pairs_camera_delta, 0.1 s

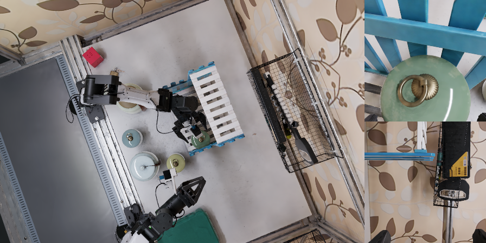R 67 212 996, 75 -66 5, 0 -7 -100, 76. L 57 52 1199, 49 72 49, -81 58 -5, 90. Camera 1296, 0 -5 -100

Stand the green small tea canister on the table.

R: rotation rx=-0.1 ry=-0.2 rz=+0.0 grip=+1 | L: position x=+16 y=+15 z=+10 rotation rx=+0.5 ry=-0.2 rz=-2.0 grip=+1
